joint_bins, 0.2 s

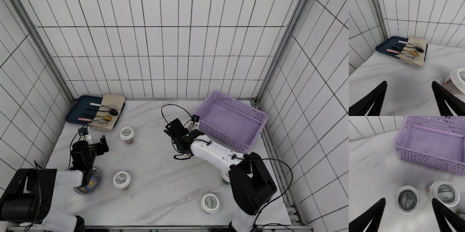R joints 36 100 72 -37 34 50, 377 -142 122, 61 -24 -75, -36 -93 1, 92. L joints -1 90 23 46 -11 -5, 397 325 95, 92 17 -35, 19 -98 3, 92. Camera -116 -62 889, 64 0 -77, 0 -100 0

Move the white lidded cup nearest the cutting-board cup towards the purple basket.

128 134 119 143 128 128 255 128 128 128 128 128 128 255
